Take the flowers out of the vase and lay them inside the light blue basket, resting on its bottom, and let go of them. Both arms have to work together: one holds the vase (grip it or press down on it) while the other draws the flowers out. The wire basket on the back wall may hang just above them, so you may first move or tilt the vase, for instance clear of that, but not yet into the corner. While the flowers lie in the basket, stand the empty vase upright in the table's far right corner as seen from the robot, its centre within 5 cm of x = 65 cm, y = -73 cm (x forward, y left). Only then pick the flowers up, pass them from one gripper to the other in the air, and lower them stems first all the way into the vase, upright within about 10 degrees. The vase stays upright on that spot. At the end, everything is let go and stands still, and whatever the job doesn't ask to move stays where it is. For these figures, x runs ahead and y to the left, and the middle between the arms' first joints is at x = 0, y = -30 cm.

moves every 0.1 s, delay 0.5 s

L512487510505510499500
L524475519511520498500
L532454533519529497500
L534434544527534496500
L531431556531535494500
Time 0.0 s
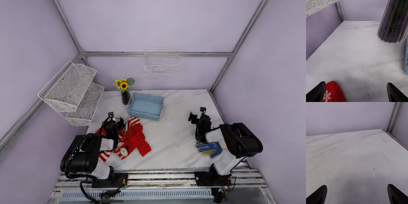C549 R589681377514531594599501485092 L426680361469536588595510529092

L529439559531535494500
L524460558525531494500
L520471554521527495500
L510481543515517497500
L500491532509508499500
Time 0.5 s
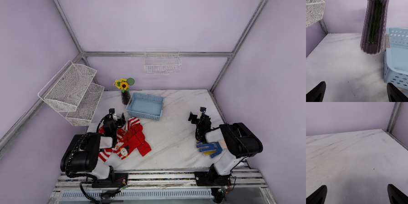C549 R589681377514531594599501485092 L432673368489528595599505510092

L497494516505503500500
L497495508503501500500
L498495503
L498495503
L498495503
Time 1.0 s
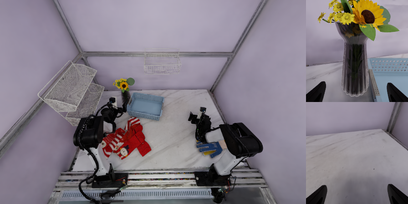C549 R589681377514531594599501485092 L438661394523500597597500477092

L498495503
L498496502
L498498501
hold
hold
hold
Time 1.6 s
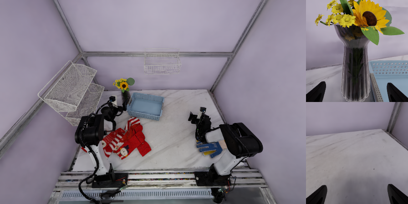C549 R589681377514531594599501485092 L438661396524498597597500476092

hold
hold
hold
L499505506498498499500
L498510511495497499500
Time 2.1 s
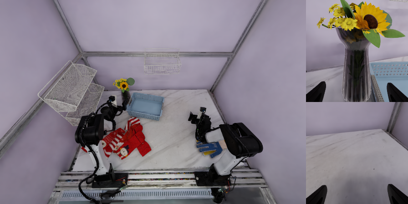C549 R589681377514531594599501485092 L437660396525497597597501475092

L501512523495497499500
L504515531494497499500
L507515538494497499500
L511515539494498500500
L511511536495499500500
L510509532496499500500
L508507523497499500500
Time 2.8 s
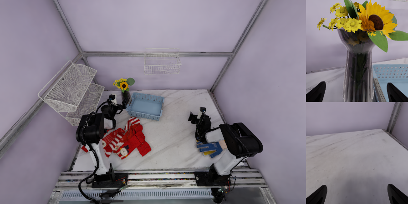C549 R589681377514531594599501485092 L436660401524496597597500476092

L508505515498500500500
L506505507
L504504503499500500500
L504505502498499500492
L504505501498499500492
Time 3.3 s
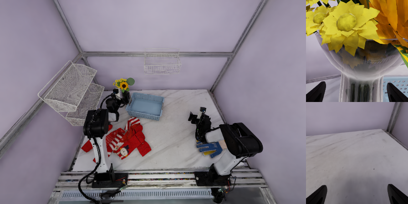C549 R589681377514531594599501485092 L440660416524496597597500476092

L504505501499499500483
L503504501499499500483
L503504501498499500483
L501504501498499500483
L500504501499499500483
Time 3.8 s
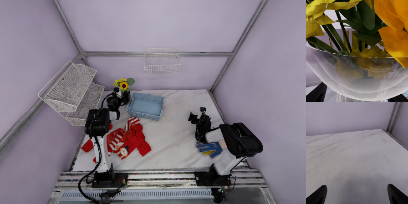C549 R589681377514531594599501485092 L440660418525496597597500475086

L499504501499499500492
L499504501499499500492
L497498502499499500492
L495492502
L495492502
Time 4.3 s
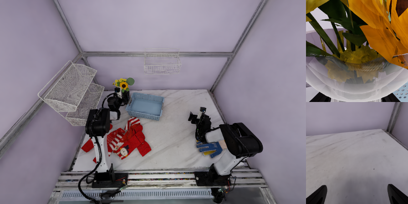C549 R589681377514531594599501485092 L442660418526496597597500474069

L497493501
L499493499
L499493499
L499493499
L499493499
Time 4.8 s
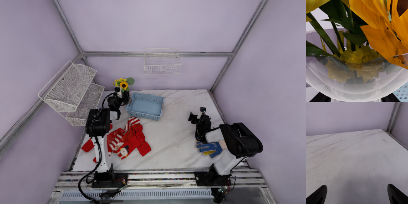C549 R589681377514531594599501485092 L442660419525496597597500475069

L499493499
L499493499
L499493499
L499494499
L499494499
L500494499
L500494499
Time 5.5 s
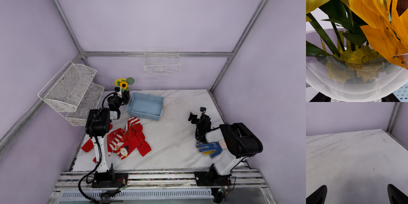C549 R589681377514531594599501485092 L442660419525497597597500475069

L500494499
L500494499
L500494499
L500494499
L500495499
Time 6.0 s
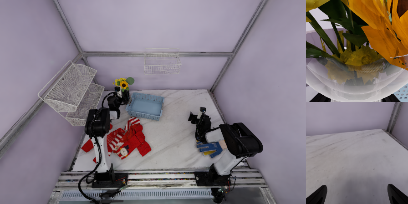C549 R589681377514531594599501485092 L441660419525498597597500475069

L500495499
L499495499
L499495499
L499495499
L500495499
L500495499
L500495500
L501495500
L501495497498501500490
L501495494495502500490
L496481486494503500490
L493467481495503499490
L490449473498501500490
L489433469502499500490
L495416463508496502490
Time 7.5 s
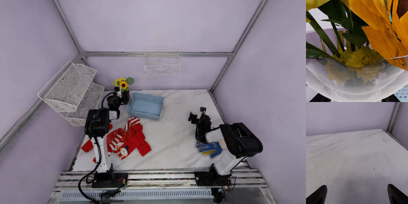C549 R589681377514531594599501485092 L441660419525500597597499475069

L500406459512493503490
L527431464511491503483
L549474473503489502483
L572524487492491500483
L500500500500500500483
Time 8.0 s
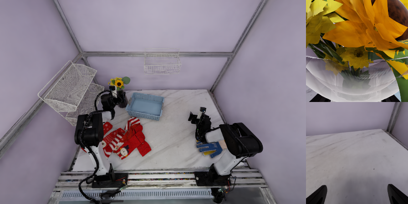C549 R589681377514531594599501485092 L435651408522511597597494478065

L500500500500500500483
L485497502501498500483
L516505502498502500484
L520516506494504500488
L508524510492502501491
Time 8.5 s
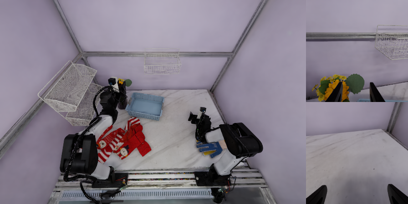C549 R589681377514531594599501485092 L453615393519485597598501481035

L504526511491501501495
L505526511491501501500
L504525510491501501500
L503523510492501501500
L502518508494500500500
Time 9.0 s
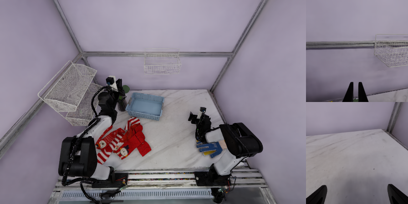C549 R589681377514531594599501485092 L450608390517478596599503483005

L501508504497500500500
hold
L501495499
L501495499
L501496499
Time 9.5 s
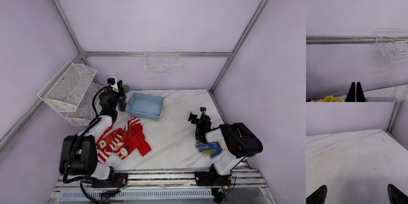C549 R589681377514531594599501485092 L450613392517484597599502483000

L501496499
L500507492497502500540
L498519484493504501540
L488529467491504502540
L479536452490503502538
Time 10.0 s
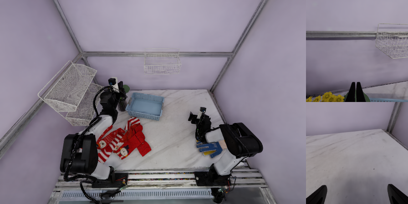C549 R589681377514531594599501485092 L450615393517486598599501483000

L471536452494501503529
L472533459499500503511
L477542477501501504500
L480549489502501504500
L483556498501501503512
L484562501498500502512
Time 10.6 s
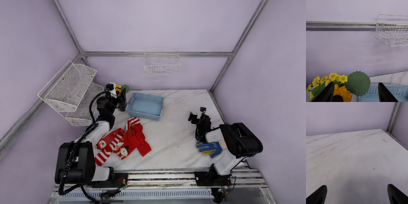C549 R589681377514531594599501485092 L446622384519494598598501481070

L486556500495499501510
L487546498493498500500
L492524496496498500500
L496512495
L498507494
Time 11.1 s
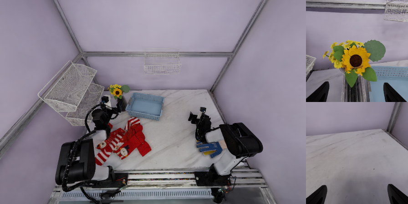C549 R589681377514531594599501485092 L435644378516500599599501484084

L498507494
L498508494
L498508494
L498507495
L498504498
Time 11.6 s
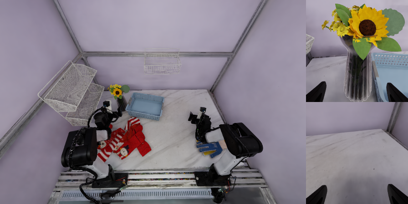C549 R589681377514531594599501485092 L432657379515507599599499485091

hold
hold
hold
hold
L503495505504502499500
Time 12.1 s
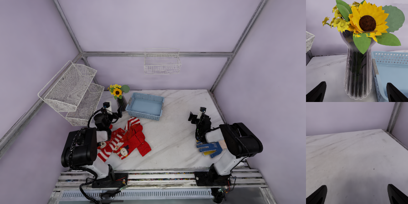C549 R589681377514531594599501485092 L432658377514508599599499486091

L507488510507505499500
L511486523509507498500
L514480534512509497500
L514479543513510497500
L516484544511510497500
L516487541509509497500
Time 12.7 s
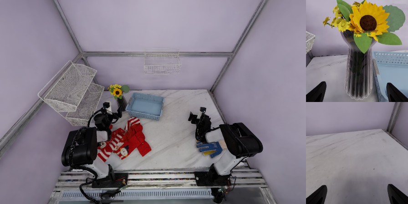C549 R589681377514531594599501485092 L431658377514507599599500486091

L515490538507508497500
L511492529505506498500
L508495522503504499500
L506496512502502499500
L506497507
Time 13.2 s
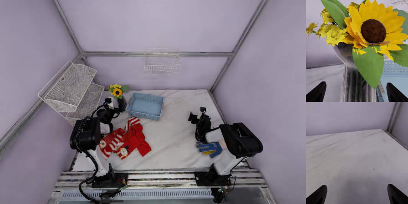C549 R589681377514531594599501485092 L433658392522497597598500478091

L506497505500502499460
L505496504501502499460
L505496505501501499460
L503496505500500499460
L503495505500500499460
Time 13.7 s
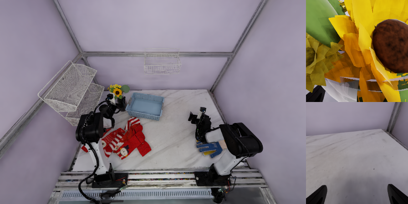C549 R589681377514531594599501485092 L434657401526492596597501474091

L502496504500500499460
L501490504
L500484503
L500485502
L500485500
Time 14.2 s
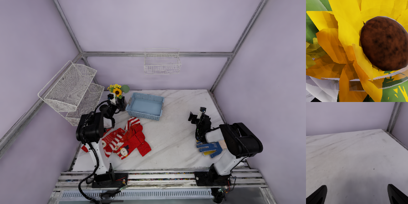C549 R589681377514531594599501485092 L436657401528492596596501472066

L500485498
L500485498
L500485498
L500485498
L500486498
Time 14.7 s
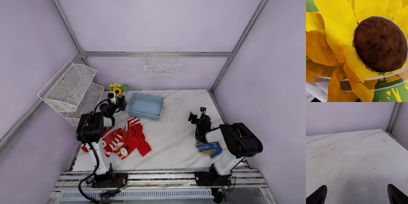C549 R589681377514531594599501485092 L436657402528493596596501472066

L500486498503500499490
L500487498504500500490
L500487498505500500490
L501487498505500501490
L501487498505500501490
L501488498505500501490
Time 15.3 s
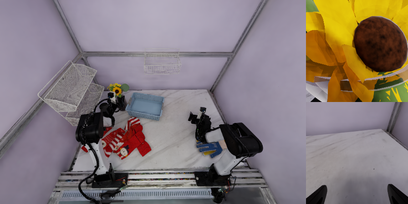C549 R589681377514531594599501485092 L436657402528496596596499472066

L501488498505500501490
L500488499505500501490
L500488499505500501490
L500489499505500501490
L500489499505500501490
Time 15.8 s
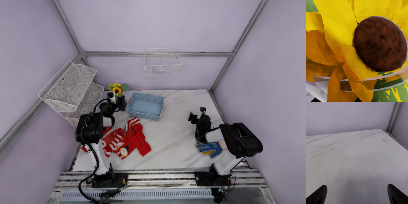C549 R589681377514531594599501485092 L436657402527496596596498473066

L500489500505500501490
L500490500504500501490
L499493500
L500496500
L500497501
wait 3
L500501501496501500490
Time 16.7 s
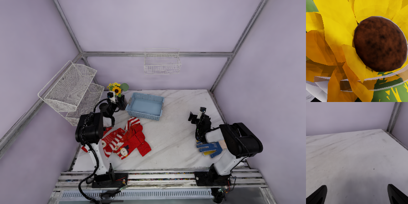C549 R589681377514531594599501485092 L436655402527493596596499472066

L499503501491501499490
L498489500490501499490
L497477499489501498490
L492461498492498499490
L489449499494495500490
L497444496497490501490
L506446494499487502490
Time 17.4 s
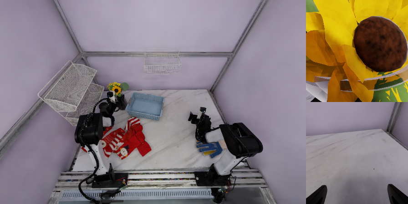C549 R589681377514531594599501485092 L436653401527494596596498472066

L529464491500485502490
L553480490501486502490
L567500489498487502490
L568514488495486501490
L563521487494485502490
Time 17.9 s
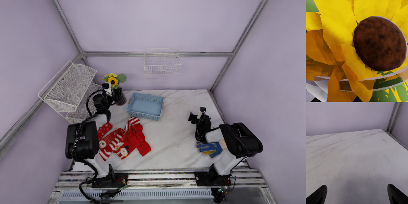C549 R589681377514531594599501485092 L435630398523494597597498477066

L558521488494483502490
L558519489494484503490
L562519491494484503490
L567519495494485504490
L570519495494486505490
